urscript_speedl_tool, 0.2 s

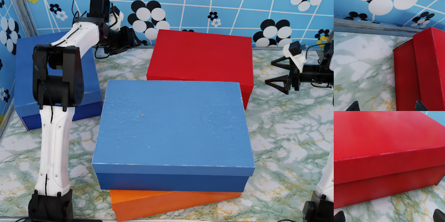R 349 700 765, -86 32 39, 40 -5 92, 90. L -124 673 874, 48 68 56, 86 -49 -15, 58. Camera 791, 0 76 65, 100 0 0

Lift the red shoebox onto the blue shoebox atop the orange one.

speedl(in_tool([-0.020, 0.037, 0.020, 0.06, 0.00, -0.44]), a=5) # right
rq_move(11) # right
speedl(in_tool([-0.044, -0.027, 0.051, 0.04, -0.10, -0.93]), a=5) # left
rq_move(95) # left
